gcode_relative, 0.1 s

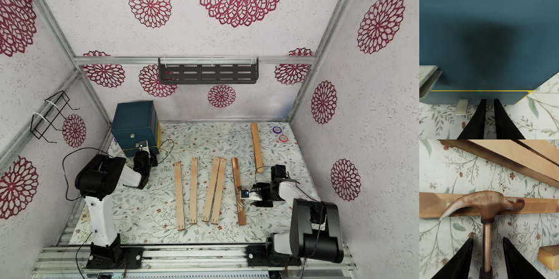R 231 -263 30, 22 41 -89, 97 0 24, 50. L 485 264 38, 91 12 -39, 13 -99 -2, 12. Camera -111 -55 872, 64 -1 -77, -1 -100 0

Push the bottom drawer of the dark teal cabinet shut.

T1 G91 G1 X-0.3 Y-0.2 Z-0.3 A0.0 B0.0 C0.0 S49.8
T2 G91 G1 X-0.2 Y0.2 Z-0.3 A0.2 B0.0 C0.0 S11.3
